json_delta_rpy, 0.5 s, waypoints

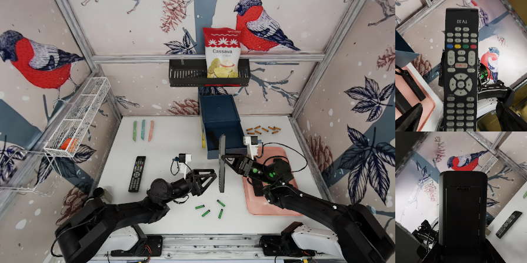R 235 -39 310, 29 92 25, 63 1 -78, 48. L 188 5 272, 31 -92 25, -62 1 79, 90. Camera -116 53 880, 64 1 -77, 0 -100 -1

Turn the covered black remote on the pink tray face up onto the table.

{"right": {"position": {"x": 0.0, "y": 0.3, "z": -1.6}, "rotation": {"roll": -0.3, "pitch": 0.2, "yaw": 0.1}, "grip": 0.31}, "left": {"position": {"x": 10.4, "y": -17.9, "z": 9.7}, "rotation": {"roll": 0.1, "pitch": -1.1, "yaw": 1.2}}}
